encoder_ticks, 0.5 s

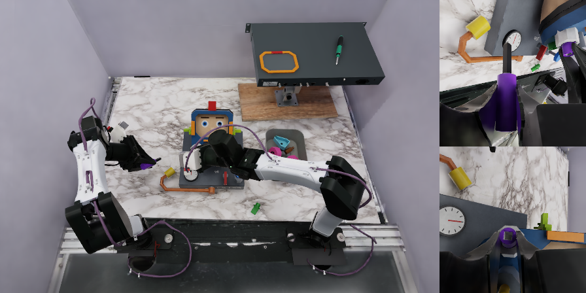R joints 59 97 66 3 -8 -54, 258 121 174, 33 82 -46, 74 8 67, 19. L joints 22 75 62 -70 42 -7, 221 276 175, 34 -57 -75, 33 -68 66, 22. Camera -164 42 956, 49 -1 -87, -1 -100 1
2722,3147,2800,2086,1961,1438,19,2299,2896,2753,1255,2523,1964,22

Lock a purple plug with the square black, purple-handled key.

2709,3159,2795,2101,1953,1433,5,2299,2896,2753,1255,2523,1964,9
